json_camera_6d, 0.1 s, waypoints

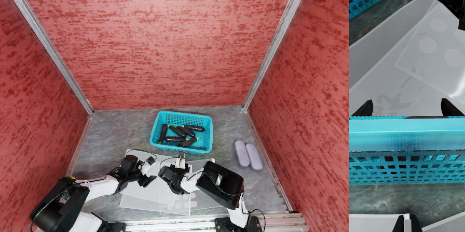R 42 257 904, 18 -38 91, 98 11 -15, 7. L -130 309 868, 57 14 81, 59 61 -53, 73. Camera 881, -1 -64 -77
{"right": {"position": [0.042, 0.257, 0.904], "rotation": [0.046, -0.920, -0.390, 0.983, 0.111, -0.147], "gripper": 0.007}, "left": {"position": [-0.130, 0.309, 0.868], "rotation": [0.570, -0.777, -0.268, 0.589, 0.613, -0.526], "gripper": 0.073}}

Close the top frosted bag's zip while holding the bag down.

{"right": {"position": [0.027, 0.297, 0.869], "rotation": [0.060, -0.960, -0.272, 0.988, 0.097, -0.123], "gripper": 0.002}, "left": {"position": [-0.136, 0.321, 0.873], "rotation": [0.590, -0.778, -0.216, 0.601, 0.602, -0.527], "gripper": 0.073}}
